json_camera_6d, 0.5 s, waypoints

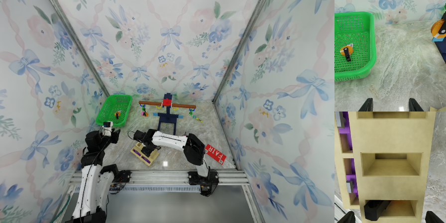R -121 277 797, -11 56 82, 56 -64 52, 75. L -354 132 759, 16 -43 89, 98 14 -11, 41. Camera 898, 0 -63 -78
{"right": {"position": [-0.121, 0.277, 0.797], "rotation": [-0.820, -0.516, 0.246, 0.562, -0.645, 0.519], "gripper": 0.075}, "left": {"position": [-0.354, 0.132, 0.759], "rotation": [0.076, -0.890, -0.449, 0.985, 0.137, -0.106], "gripper": 0.041}}

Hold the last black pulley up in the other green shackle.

{"right": {"position": [-0.121, 0.282, 0.802], "rotation": [-0.818, -0.522, 0.244, 0.564, -0.642, 0.519], "gripper": 0.076}, "left": {"position": [-0.354, 0.132, 0.759], "rotation": [0.076, -0.890, -0.449, 0.985, 0.137, -0.106], "gripper": 0.042}}
